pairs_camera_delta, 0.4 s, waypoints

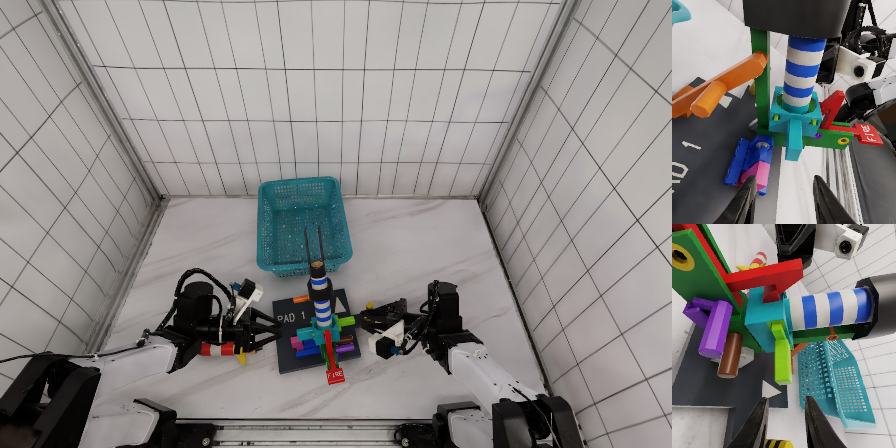R 71 222 800, -91 -2 42, -8 -97 -21, 26. L -137 241 788, 96 10 26, 23 24 -94, 38. Camera 886, 0 -65 -76

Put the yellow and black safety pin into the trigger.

R: position x=+20 y=-7 z=+19 rotation rx=-19.3 ry=+9.7 rz=+7.6 grip=+5 | L: position x=-41 y=-23 z=+25 rotation rx=-16.7 ry=-13.7 rz=-7.4 grip=+10
